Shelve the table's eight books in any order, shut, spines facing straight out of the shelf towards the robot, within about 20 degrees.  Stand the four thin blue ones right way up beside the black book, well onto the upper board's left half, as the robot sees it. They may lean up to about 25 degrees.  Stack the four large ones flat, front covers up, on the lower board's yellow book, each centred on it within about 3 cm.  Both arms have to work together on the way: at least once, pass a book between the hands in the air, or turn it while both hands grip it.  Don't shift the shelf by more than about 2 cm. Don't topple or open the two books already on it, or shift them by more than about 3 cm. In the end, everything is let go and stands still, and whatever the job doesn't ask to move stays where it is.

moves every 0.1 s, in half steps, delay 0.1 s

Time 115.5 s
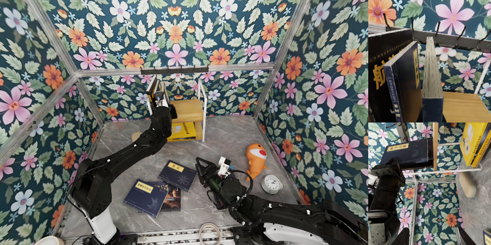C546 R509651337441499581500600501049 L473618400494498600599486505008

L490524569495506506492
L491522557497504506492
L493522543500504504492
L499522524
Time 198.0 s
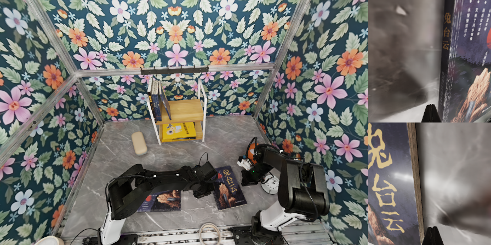C546 R569704331468594491592533520000 L527705322544589507588455517000

R502498504
R502498504
R502498504
R502498504
R502498504
R502500504
R502500504
R502500504
R502498504
R502498504
R502498504
R502500504
R500502500504500500500 L496514496502498502500
R497506494506500499500 L491530489503496506500
R496514483 L494536483503496506500
R493520471502502500500 L504534482504496504500
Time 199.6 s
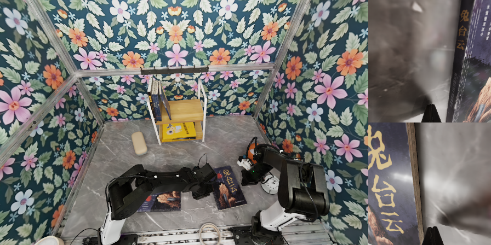C546 R569704331468594492592533520000 L525707321542591508589458518000

R491520475 L493542473495500509500
R490518485 L478552465486502519500
R491512487500500500500 L497540477489502511500
R494508483496500500500 L514532485491502507500
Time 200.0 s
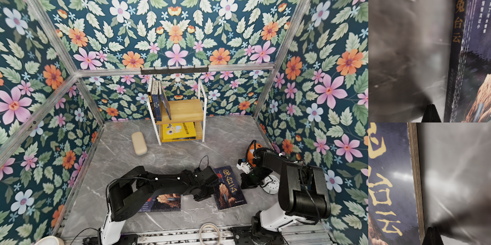C546 R567706328468594491592533520000 L527708320543590510588456518000

R496506481 L517530488493502505500
R498506486 L510534485491502509500
R499508488498500500500 L498536482490502513500
R499508488 L502536484490502513500
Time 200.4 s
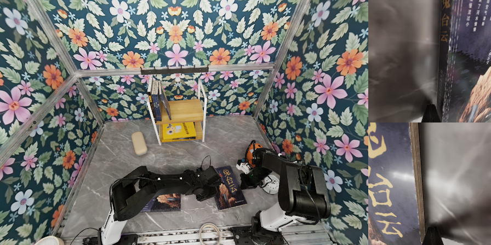C546 R567707328469595491592533520000 L530708320543589510588455518000

R497508488 L506534487491502511500
R497508488 L509532489493502509500
R497508488 L511532489493502507500
R497508488 L515528492493502505500
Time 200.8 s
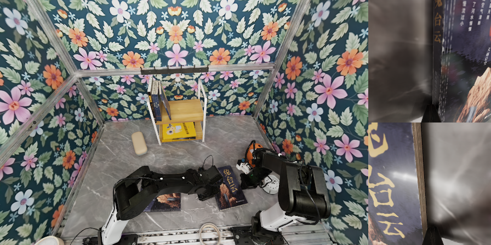C546 R567707328469595491592532520000 L532708320543590509588456518000

R497508488 L515526492496502504500
R497508488 L515526492
R497508488 L519520494
R497508488 L523516497498502500500
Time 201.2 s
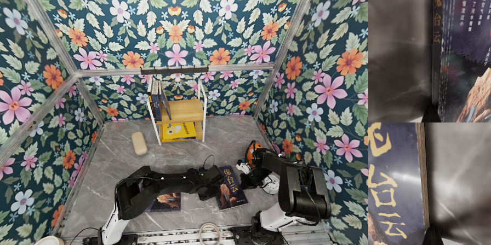C546 R567707328469595492592532521000 L532708321542590509589457518000

R497508488 L527512497
R497508488 L527512497498502496500
R497508488 L527510497501504494500
R497508488 L528508497501504492500
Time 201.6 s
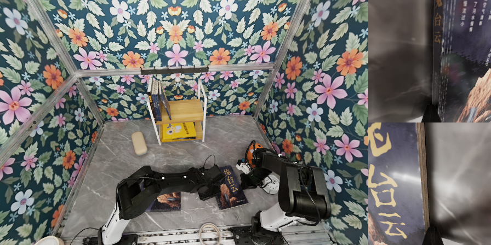C546 R567707328469595492592532521000 L532708321540591508589459519000

R497508488 L528510497501504494500
R497508488 L528510497501504494500
R497508488 L528510497501504494500
R497508488 L528510497501502492500
R497508488 L528510497501502494500
R497508488 L528510497501504494500
R497508488 L528510497501504494500
R497508488 L528510497501504492500
R497508488 L542484505504504482500
R497508488 L553458512509504473500
R497508488 L566434520514504461500
R497508488 L579408527518504452500
R497508488 L579398527517504454500
R497508488 L579386529517504456500
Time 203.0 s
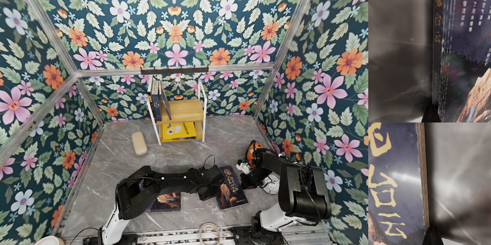C546 R568707328469595492593532521000 L533708321542591509589458519000

R493506487 L581378529517504454500
R493506487 L581378529517504454500
R493506487 L581380527517504454500
R493506487 L581382527517504454500
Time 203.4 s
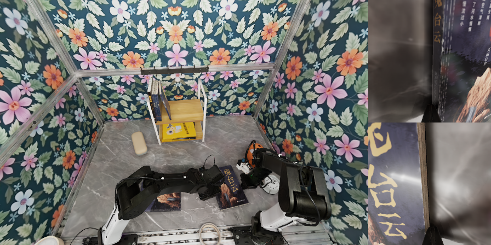C546 R568707328470595492593531521000 L533707321542590509588457519000

R491506487 L581384529517504454500
R490502485497500506500 L583374530518504452500
R490504485497500506500 L583374530518504452500
R488504485497500506500 L581382527517504454500
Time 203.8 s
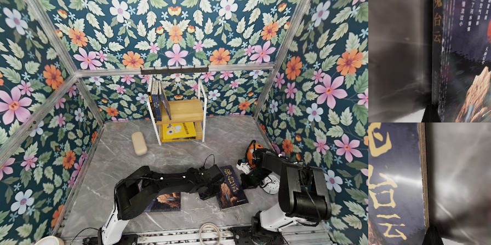C546 R568707328471595493593530521000 L533705321543590510588456518000

R482502482495502509500 L581384527518504448500
R478502479492502513500 L581384527519504442500
R476502479492500513500 L583370530520504430500
R476502479492500513500 L583378528520504434500
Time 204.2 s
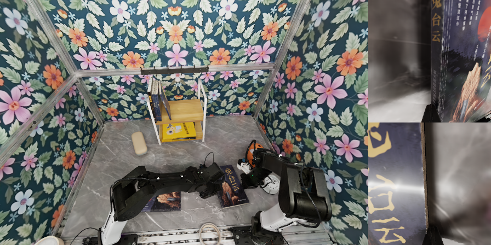C546 R569707329472596493593529521000 L534701321548587511585451517000

R474502479492500515500 L585370530520504428500
R474502479492500515500 L582370523521504426514
R474502479494500515500 L581366517521504418507
R474502479494500515500 L581374517521506426510
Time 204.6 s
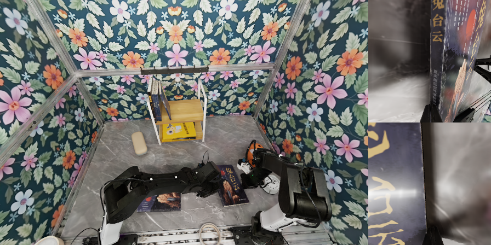C546 R569707329472596493594529521000 L535696322558580513578440517005

R474504479492500515500 L579384513520506428505
R474506477490500515500 L570402508518506430506
R470504477490500517500 L562418503518506430512
R470504477490500517500 L554432502516504433512
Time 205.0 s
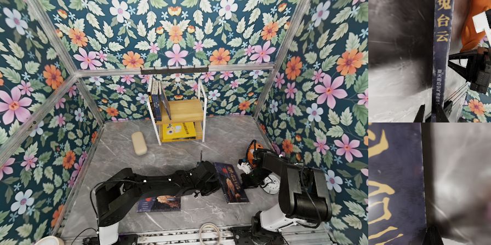C546 R569707329473596494594528521000 L539688323574565518564424514014

R470504477490500517500 L550456502513504443518
R470504477490500517500 L542476501507504453512
R472504477490500515500 L532496498504504466506
R476504477490500513500 L525504495503506476507
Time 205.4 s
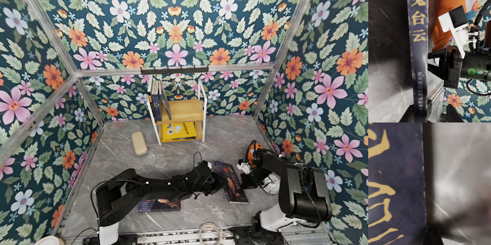C546 R568707328471595494593530520000 L544684324586546521545411511034

R500500500500500500500 L500500500500500500507
L500500500500500500500
hold
L504490502
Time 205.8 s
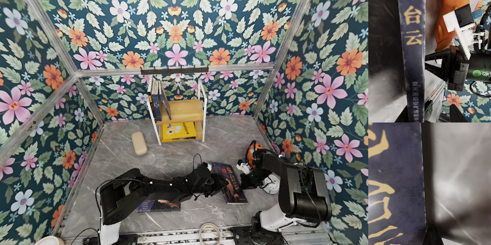C546 R567707328469595493593532520000 L544686323586546520545411512041

L506488503503500494500
L506486503503500494500
R498502496498500502500 L518482502505504494500
R495502493 L528476501507510493500
R495502493 L534482502506512497500
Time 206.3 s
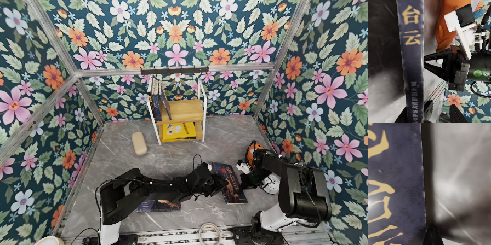C546 R567707328469595493593532520000 L544686323586546520545411512041

R495502493 L536494502506512501500
R497502494 L530512501504512504500
R497502494 L524530499499510508500
R497502494 L517532496499508508500
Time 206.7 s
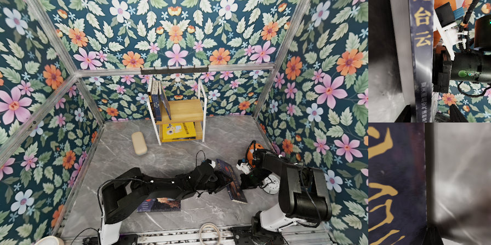C546 R567707328469595493593532520000 L549681325588543519542410508041

R497502494 L513524495499508506500
R497502494 L507520495499506508493
R497502494 L504522496499504510493
R497502494 L504518496499504508477
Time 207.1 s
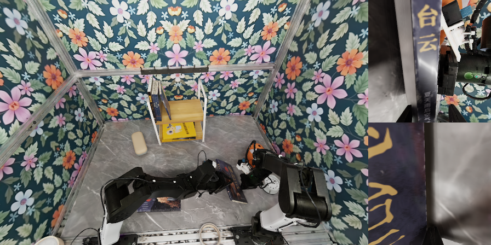C546 R567707328469595493593532520000 L549683325588545518544411509037

R497502494 L506514497499504506481
R511494489498500500500 L510496499504506500474
R526484483498498496500 L516478502505504494480
R527468479 L522454502508504483482
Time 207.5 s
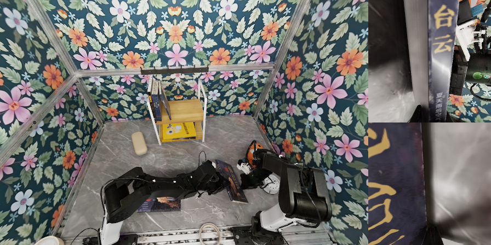C546 R568707328470595494593531520000 L547687324585551516550414510016

R523452478496498502500 L533416508514504467487
R518436486496498504500 L527396509520504452489
R513422489496496504500 L515382514523504442489
R509416489494496503500 L502372514526504434489
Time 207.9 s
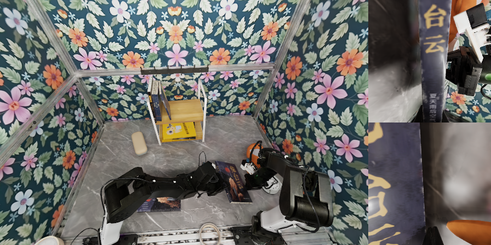C546 R572702326470595492593531518000 L548686323586548515547412510012

R506412487494496503500 L497362510528504431490
R508418497498498502500 L491388507523502442490
R510430503 L490414503517502456490
R511442509504500500500 L488434501514502467490
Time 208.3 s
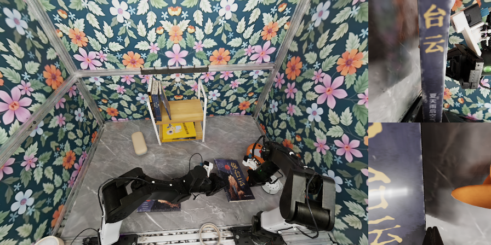C546 R572693326469594489592533520000 L546682323593533517533406506012

R512450515508502499500 L488446499511502473490
R514456520510502497500 L488452499509502477490
R516460520510502497500 L492452499508502479490
R516462522513502495500 L494452501508502481490
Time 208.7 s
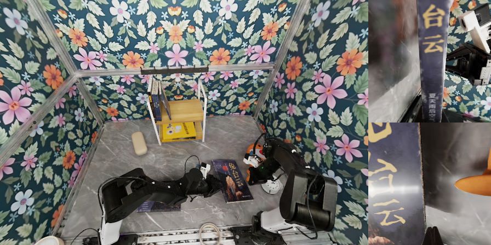C546 R572688326467594487592535519000 L543683322594529517528404506012

R516464522513502495500 L496452502510502481490
R516466522513500495500 L494456501510502481490
R517464524513500495500 L494458501508502483490
R516468522513500495500 L496456502508502483490
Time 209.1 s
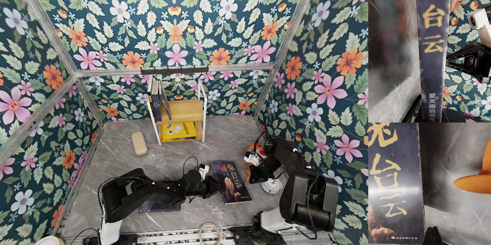C546 R572686327468594488592534519000 L541685322594529518529404507012

R516472520513502495500 L500452504510502483490
R514478516511502495500 L502448504510502481490
R514478516511502495500 L504446504510502481490
R514478516511502495500 L504446504510502481490
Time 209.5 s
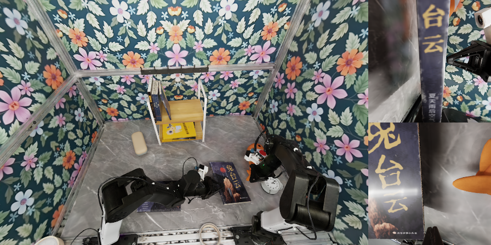C546 R573685328468594488592534520000 L541686321594530518529405508012

R514478516511502495500 L504446504510502481490
R513480514510502497500 L504450504510502483490
R509486509506500497500 L504458502508502485490
R504494502 L504470500507502491490
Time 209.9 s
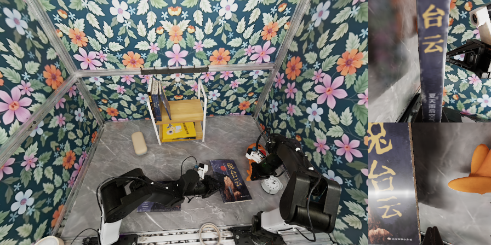C546 R574682329469595492593532520000 L541681322595525518524403505012

L502488500
hold
L500504500
L500506500
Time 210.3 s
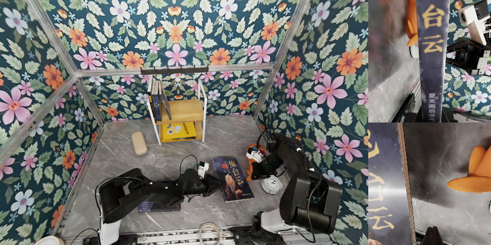C546 R574682330469595493593532520000 L541678322596521518520402503012

L500506500
L500506500
L500506500
L500504502
L500504500
L500504500
L500504500
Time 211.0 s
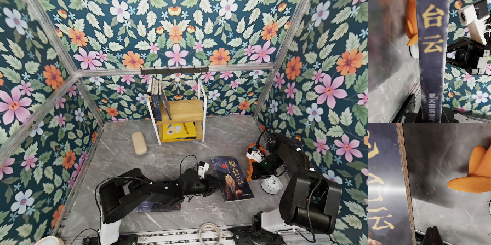C546 R574682330469595493593532520000 L541678322596521518520402502012

L500504500
L500504502
L500504500
L500504502
L500504500
L500504500
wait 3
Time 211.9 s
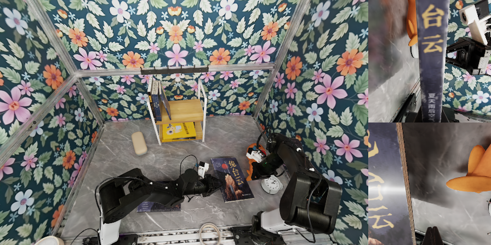C546 R574682330469595493593532520000 L541679322596521517521402503011

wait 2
L490498515500488498490
L483496528500476496490
L474492537500466496490
L469486543501460494490
L463474546503454490490
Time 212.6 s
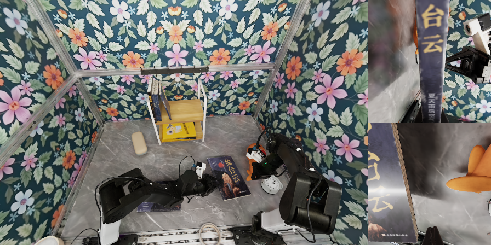C546 R574682330469595493593532520000 L539681325593524527524403505011

L459466546504450486490
L455466543504448486490
L453470541504446486490
L448472546504444486490
